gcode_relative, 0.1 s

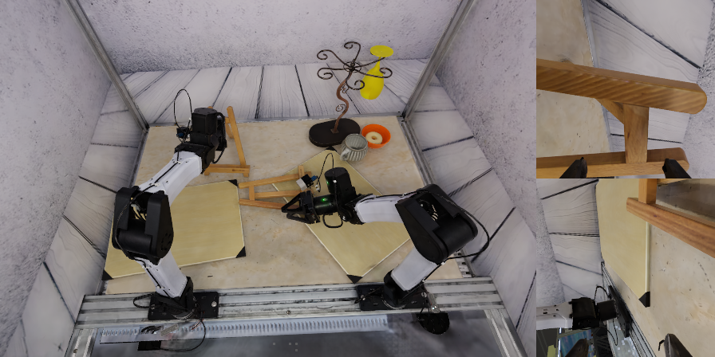R 245 -15 106, 0 94 -34, -2 -34 -94, 52. L 516 198 222, 88 -9 -46, 46 -5 89, 51. Camera -149 44 891, 56 0 -83, -4 -100 -2

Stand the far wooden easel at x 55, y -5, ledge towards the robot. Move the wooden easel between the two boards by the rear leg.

T1 G91 G1 X0.0 Y0.0 Z0.0 A0.0 B0.0 C0.0 S53.1
T2 G91 G1 X7.1 Y-0.8 Z-4.0 A0.0 B0.0 C0.0 S49.6
